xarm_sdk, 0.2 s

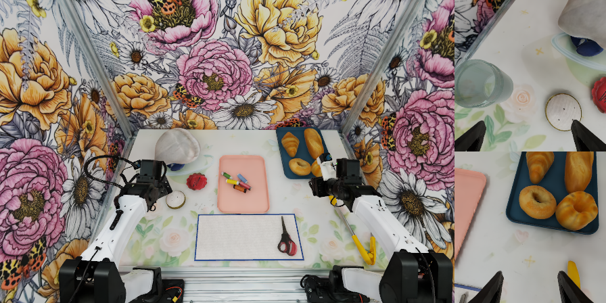R 339 -295 140, 66 11 -75, 17 -99 0, 59. L 301 344 145, 50 31 -81, 51 -86 -2, 92. Camera -131 53 886, 65 0 -76, 0 -100 -1
right.set_servo_cartesian([339.2, -294.9, 139.5, -180.0, -41.7, 9.6])
right.set_gripper_position(538)
left.set_servo_cartesian([301.3, 344.0, 144.8, -178.9, -35.9, 30.0])
left.set_gripper_position(841)

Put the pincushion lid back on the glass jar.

right.set_servo_cartesian([339.2, -294.9, 139.4, -180.0, -41.7, 9.6])
right.set_gripper_position(545)
left.set_servo_cartesian([310.1, 311.5, 114.4, -179.6, -25.7, 23.8])
left.set_gripper_position(846)
